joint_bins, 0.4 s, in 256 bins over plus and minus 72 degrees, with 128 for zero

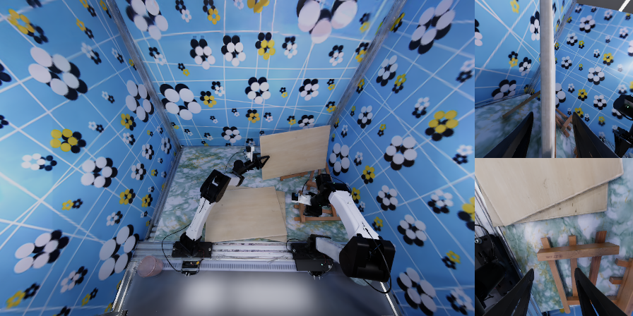R joints -7 67 50 -72 -11 -80, 180 -291 120, 4 20 -98, 96 -29 -2, 60. L joints -32 141 86 77 32 -42, 475 -100 210, 38 -87 31, -86 -21 47, 54. Camera -114 48 905, 64 3 -77, 1 -100 -3

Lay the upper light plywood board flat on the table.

128 128 128 128 128 128 165 128 128 128 127 128 128 152
